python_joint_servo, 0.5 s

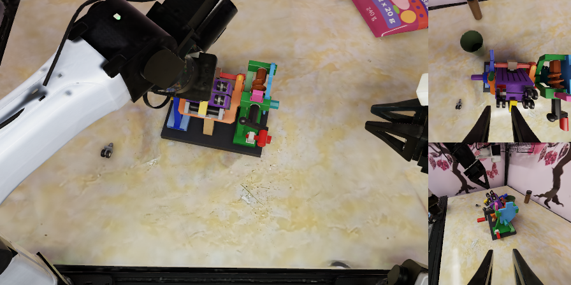R joints -22 67 52 -59 -73 -73, 249 -231 237, 44 85 -29, 89 -46 0, 29. L joints -43 99 101 -66 -15 -28, 328 61 229, 49 -8 -87, -19 -98 -1, 29. Camera -2 12 712, 41 1 -91, 1 -100 -1
right.servo_j([-0.391, 1.172, 0.910, -1.032, -1.268, -1.272])
right.gripper.move(0.029)
left.servo_j([-0.746, 1.734, 1.759, -1.155, -0.257, -0.491])
left.gripper.move(0.029)

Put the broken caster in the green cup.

right.servo_j([-0.391, 1.172, 0.910, -1.035, -1.265, -1.272])
left.servo_j([-0.730, 1.750, 1.746, -1.124, -0.225, -0.464])
